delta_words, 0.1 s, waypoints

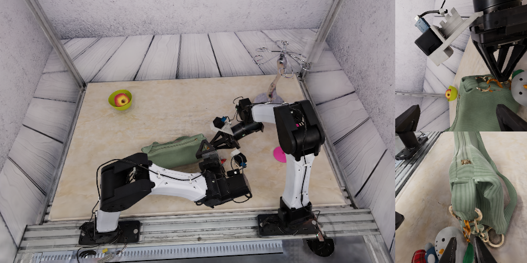R 48 812 487, -84 47 -25, -20 15 97, 18. L 24 737 418, -12 16 98, 30 95 -12, 86. Camera 892, -2 83 56, 100 2 0

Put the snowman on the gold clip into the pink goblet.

R left 11 down 7 tipaway 0 close 1 L up 1 tipaway 0
